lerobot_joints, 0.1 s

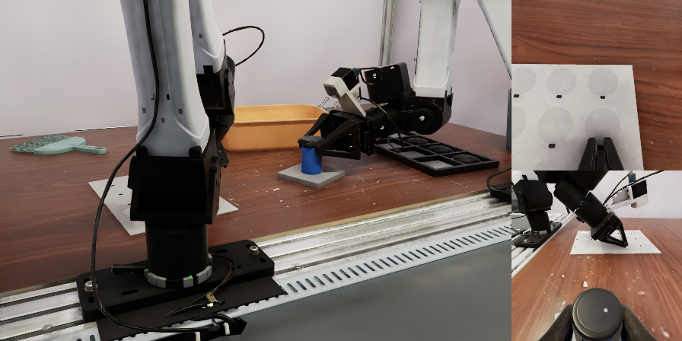R joints 31 119 27 76 -62 -13, 220 2 57, -7 98 -16, 100 8 0, 39. L joints -31 75 16 10 -27 -27, 272 228 17, 72 9 -68, 13 -99 0, 7. Camera -429 419 266, 86 -41 -32, -43 -90 0
{"right_j1.pos": 31.2, "right_j2.pos": 118.5, "right_j3.pos": 26.9, "right_j4.pos": 75.8, "right_j5.pos": -62.4, "right_j6.pos": -12.8, "right_grip.pos": 42, "left_j1.pos": -30.5, "left_j2.pos": 75.0, "left_j3.pos": 15.7, "left_j4.pos": 10.1, "left_j5.pos": -26.9, "left_j6.pos": -27.4, "left_grip.pos": 7}

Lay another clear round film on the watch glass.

{"right_j1.pos": 31.2, "right_j2.pos": 118.5, "right_j3.pos": 26.9, "right_j4.pos": 75.8, "right_j5.pos": -62.4, "right_j6.pos": -12.8, "right_grip.pos": 36, "left_j1.pos": -30.0, "left_j2.pos": 73.2, "left_j3.pos": 17.8, "left_j4.pos": 7.2, "left_j5.pos": -27.3, "left_j6.pos": -26.6, "left_grip.pos": 2}
